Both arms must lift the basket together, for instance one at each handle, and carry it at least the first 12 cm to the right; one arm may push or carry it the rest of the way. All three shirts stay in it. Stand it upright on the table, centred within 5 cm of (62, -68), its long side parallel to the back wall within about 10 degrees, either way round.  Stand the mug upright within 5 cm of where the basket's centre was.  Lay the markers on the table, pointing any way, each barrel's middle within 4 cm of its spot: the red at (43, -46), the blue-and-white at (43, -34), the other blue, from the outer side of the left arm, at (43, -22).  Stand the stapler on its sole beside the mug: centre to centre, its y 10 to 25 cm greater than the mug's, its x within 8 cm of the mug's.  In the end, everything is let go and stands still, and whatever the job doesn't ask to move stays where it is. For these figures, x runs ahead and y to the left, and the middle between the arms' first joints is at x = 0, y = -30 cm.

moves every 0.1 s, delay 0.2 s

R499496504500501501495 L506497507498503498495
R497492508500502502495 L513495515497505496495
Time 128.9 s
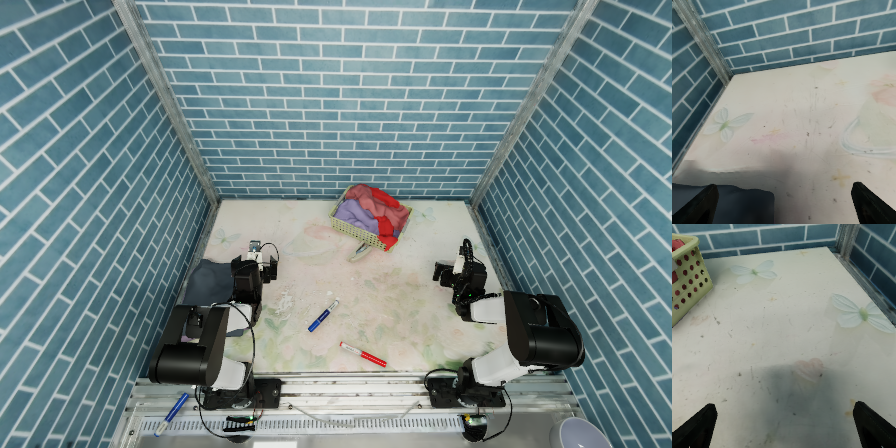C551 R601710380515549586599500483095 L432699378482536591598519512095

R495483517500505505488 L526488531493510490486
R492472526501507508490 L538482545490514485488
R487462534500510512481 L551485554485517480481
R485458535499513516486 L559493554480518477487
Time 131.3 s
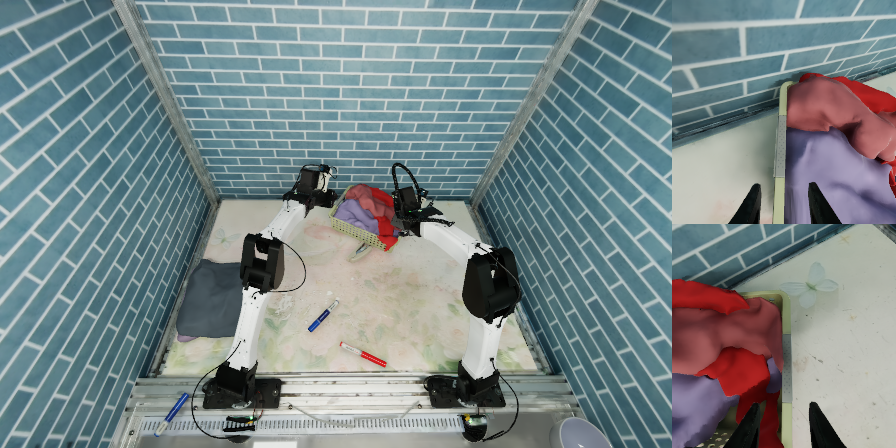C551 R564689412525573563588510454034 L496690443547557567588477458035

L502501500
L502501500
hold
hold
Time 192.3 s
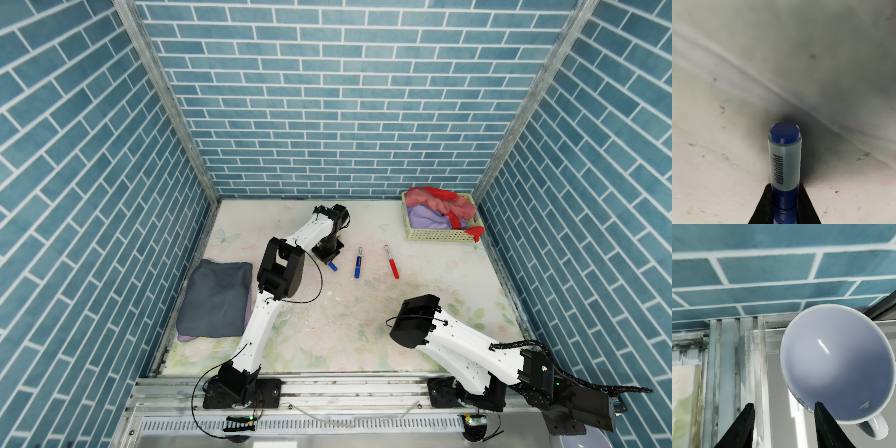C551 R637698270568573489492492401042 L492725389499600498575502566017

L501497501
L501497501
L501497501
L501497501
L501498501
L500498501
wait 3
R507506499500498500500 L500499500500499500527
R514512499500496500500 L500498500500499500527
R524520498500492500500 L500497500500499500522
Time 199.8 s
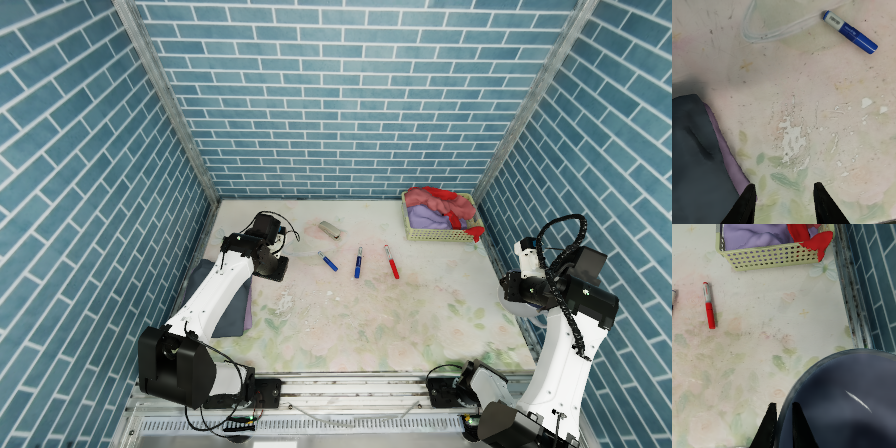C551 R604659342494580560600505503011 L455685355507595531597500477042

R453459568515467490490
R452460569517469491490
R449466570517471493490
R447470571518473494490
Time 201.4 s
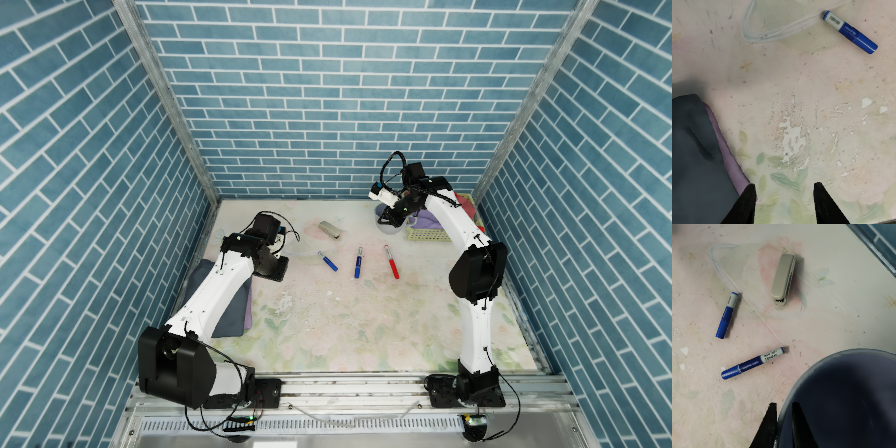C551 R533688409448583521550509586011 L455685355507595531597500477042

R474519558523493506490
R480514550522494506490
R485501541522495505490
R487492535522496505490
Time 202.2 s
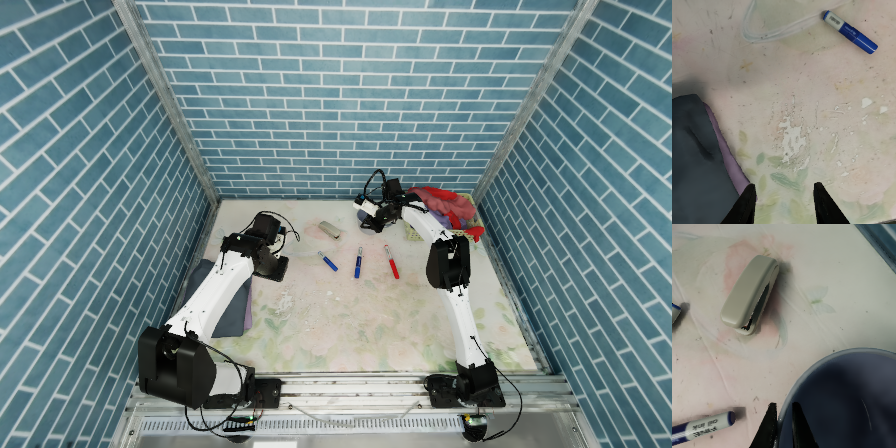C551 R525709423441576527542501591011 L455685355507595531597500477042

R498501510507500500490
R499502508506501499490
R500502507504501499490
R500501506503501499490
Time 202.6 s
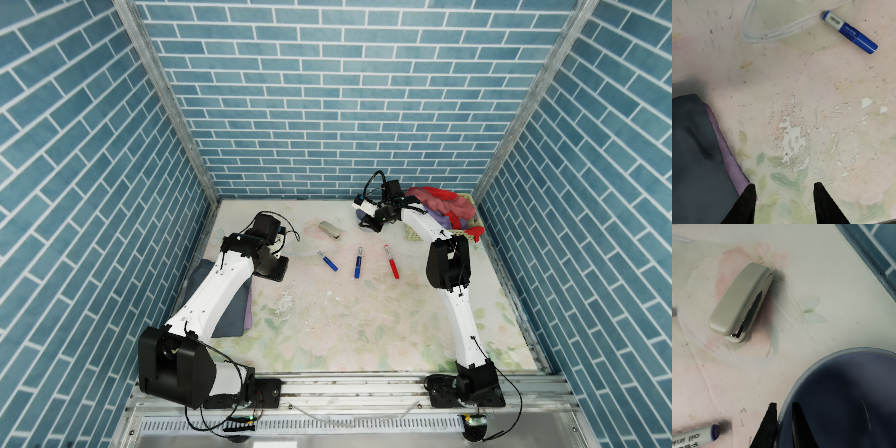C551 R524709425440574530541497591011 L455685355507595531597500477042

R500501506503501499490
R500501506503501499490
R500501506503501499490
R500501506503501499490
R500501506503501499490
R500501506503501499490
R500501505503501499490
R501501505502501499490
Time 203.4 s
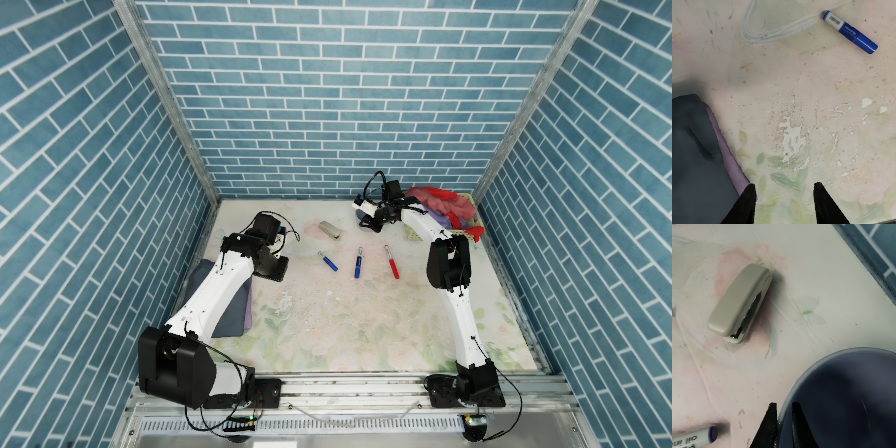C551 R524709425440574530541496591011 L455685355507595531597500477042

R501501504
R501501503
R501501503
R501500500500500499490
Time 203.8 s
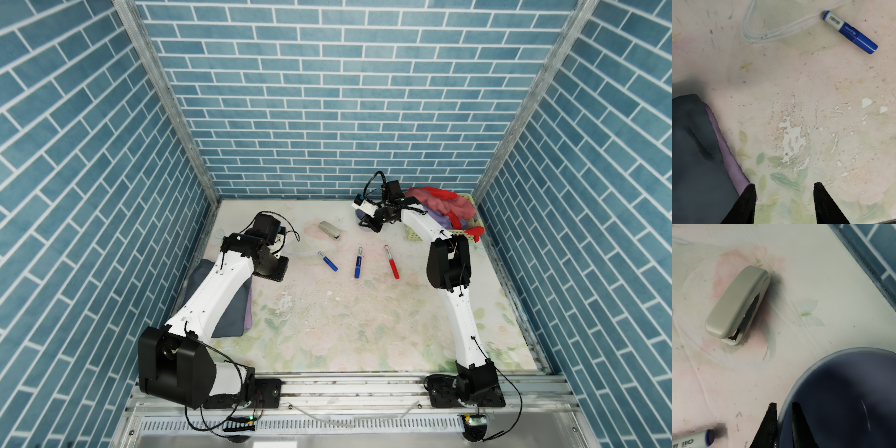C551 R524709426440573531541495591011 L455685355507595531597500477042

R501500497498500500490
R501499497498500500527
R501498497499500500527
R501497497499500500522
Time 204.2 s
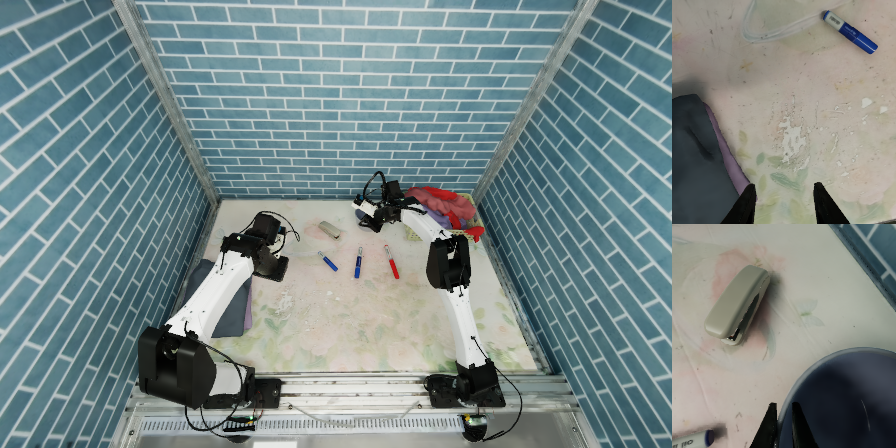C551 R524710426440574531542495591016 L455685355507595531597500477042

R501495498
R505485496
R509476495
R518459488498501500500
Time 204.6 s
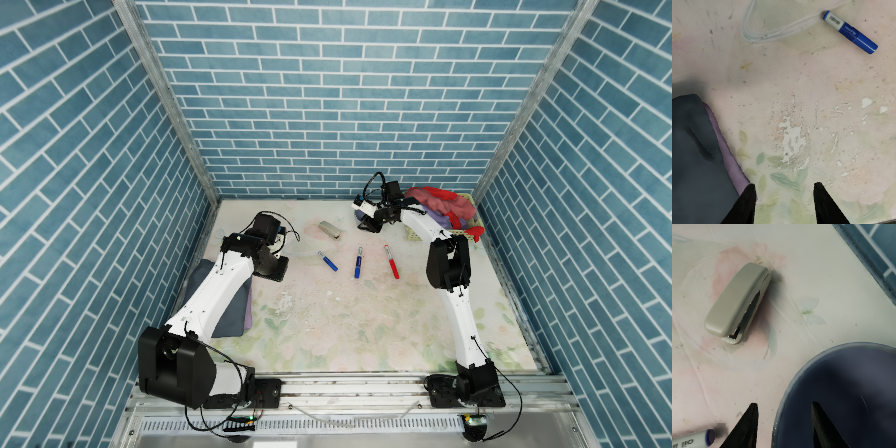C551 R524710425440574530542496591037 L455685355507595531597500477042

R525441482498502499500
R538431466493510496500
R548428452490517493500
R554437440488524492500
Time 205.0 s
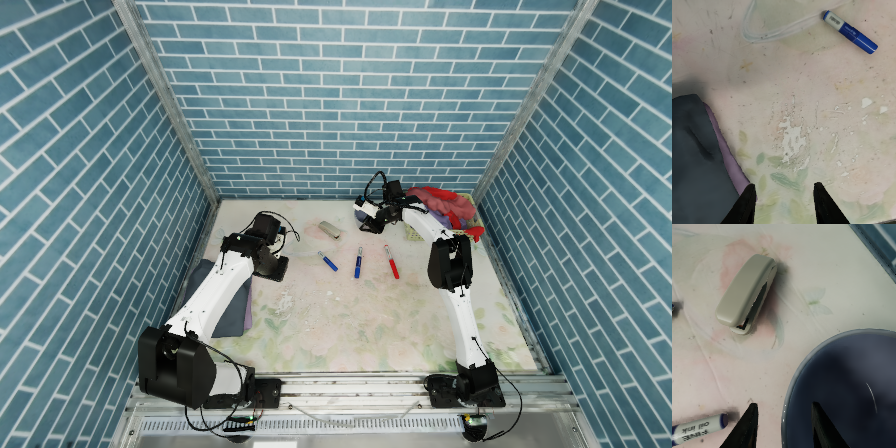C551 R530703419444578527545502589037 L455685355507595531597500477042

R554449436487529492500
R555461436489534492500
R555467439492538492500
R555467441496540492505
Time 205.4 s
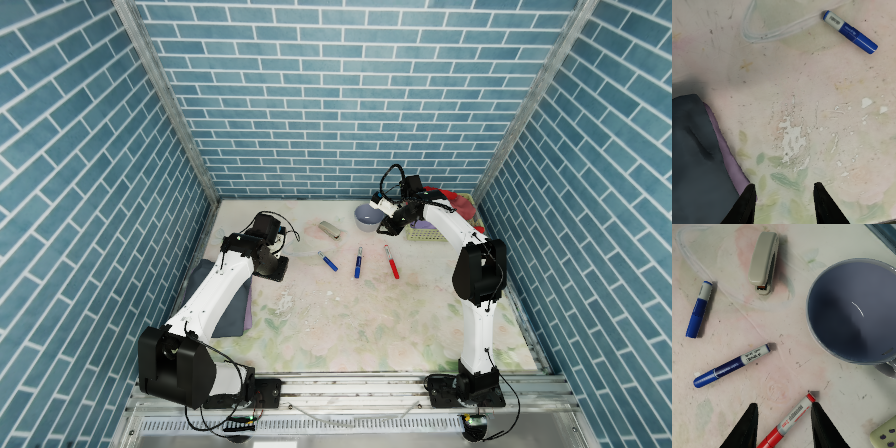C551 R545691398459587528567508573037 L455685355507595531597500477042

R554463445500540491505
R549464454502536492500
R544469458501532492500
R535478467500525494500
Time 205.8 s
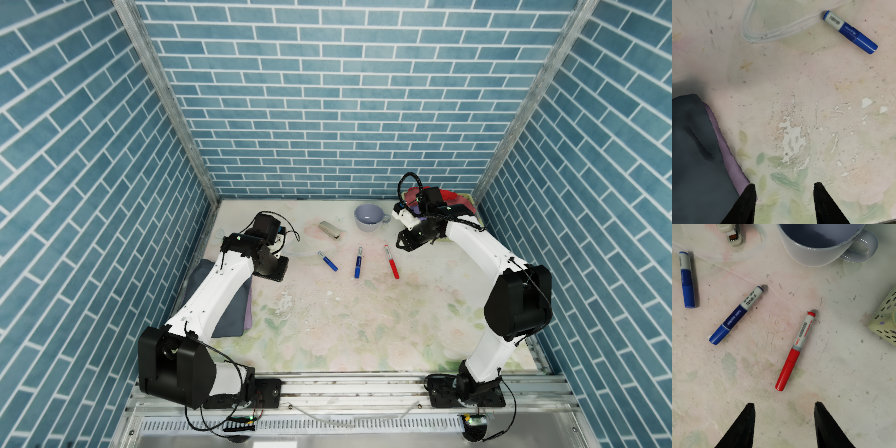C551 R558684382476590536587504549042 L455685355507595531597500477042

R528486472499519496500
R519490482499512497500
R513491488500508498500
R509490493501505499500
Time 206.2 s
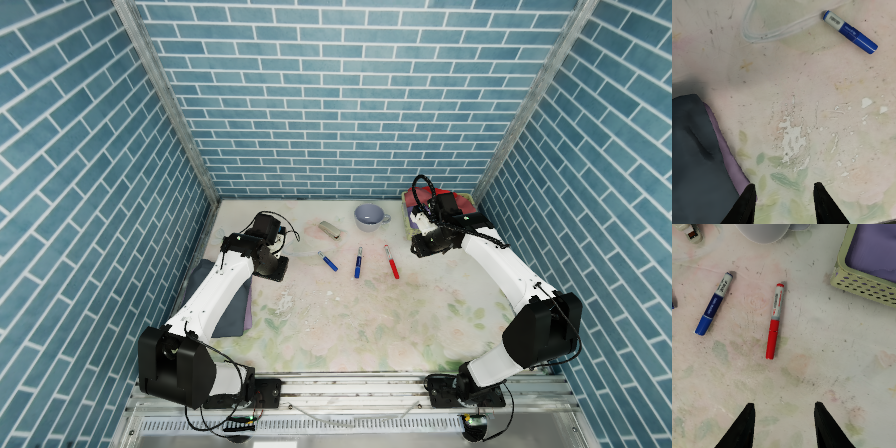C551 R565680374487591538595501530042 L455685355507595531597500477042

R507490494502503499500
R506489494
R506489494
R505490495
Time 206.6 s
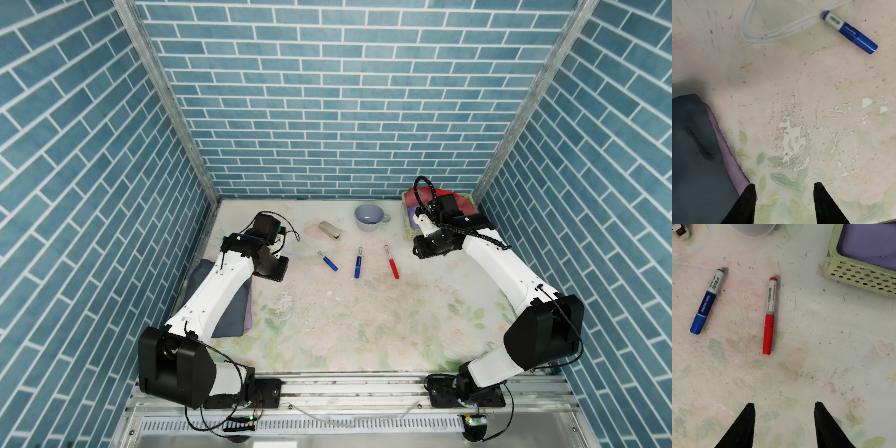C551 R566680374489592538596500527042 L455685355507595531597500477042

R504494497
R502498499
hold
hold
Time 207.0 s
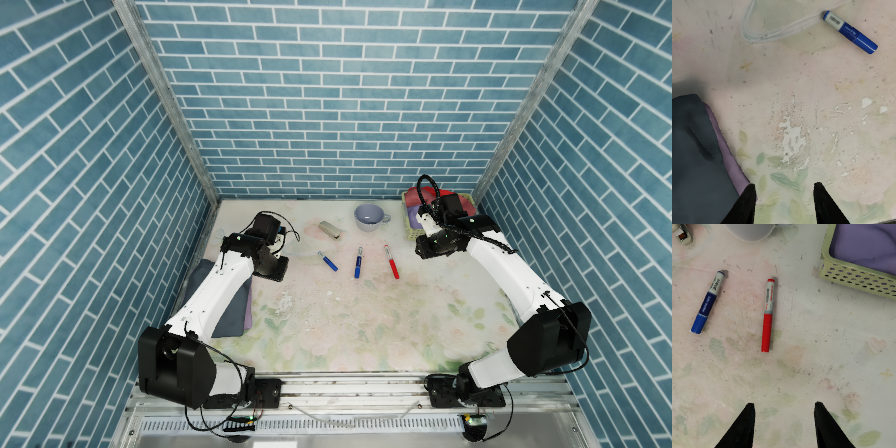C551 R567677372490591540596499527042 L455685355507595531597500477042

hold
hold
hold
hold
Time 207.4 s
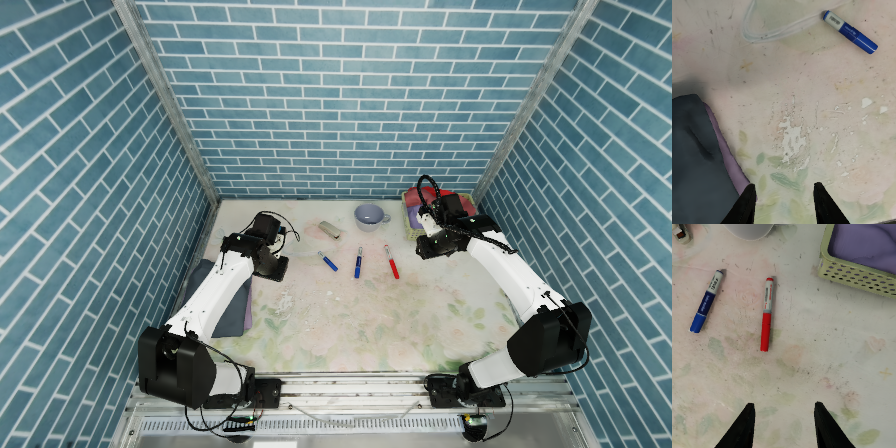C551 R567677372490591540596499526042 L455685355507595531597500477042

hold
hold
hold
hold
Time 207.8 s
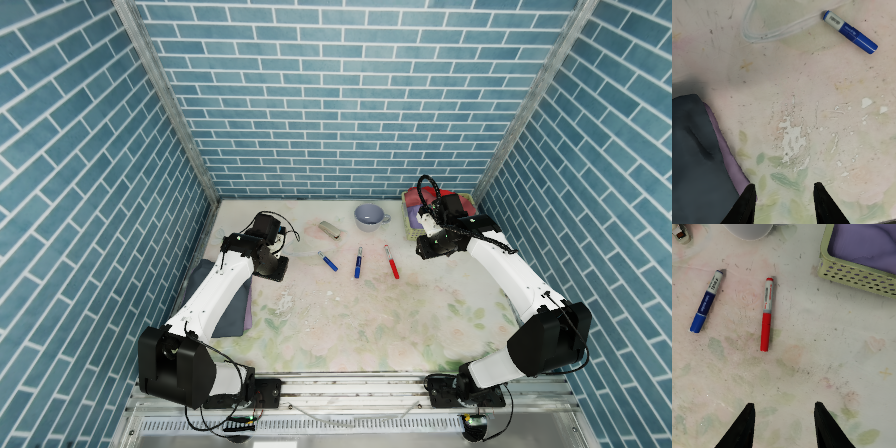C551 R567677372490591540596499526042 L455685355507595531597500477042

hold
hold
hold
hold
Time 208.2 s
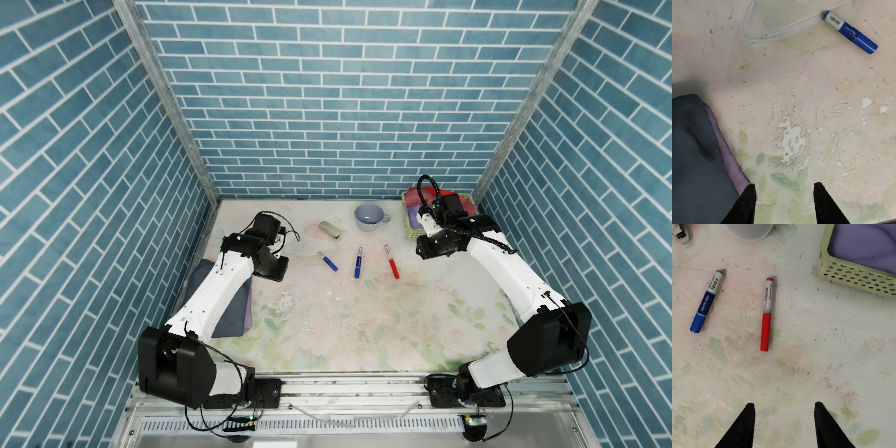C551 R567677372490591540596499526042 L455685355507595531597500477042

done
